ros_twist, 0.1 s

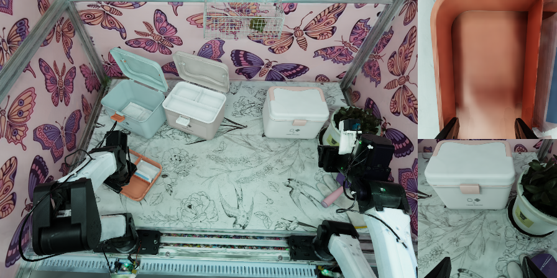R 242 -312 211, 82 0 -57, 1 -100 0, 70. L 201 367 29, 15 23 -96, 90 -44 3, 53. Camera -161 37 842, 56 3 -83, 4 -100 -1

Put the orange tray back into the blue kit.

right_twist: {linear: {x: 0.000, y: 0.000, z: 0.000}, angular: {x: 0.00, y: 0.00, z: 0.00}}
right_gripper: {position: 0.070}
left_twist: {linear: {x: -0.005, y: 0.007, z: 0.000}, angular: {x: 0.09, y: -0.01, z: 0.05}}
left_gripper: {position: 0.068}
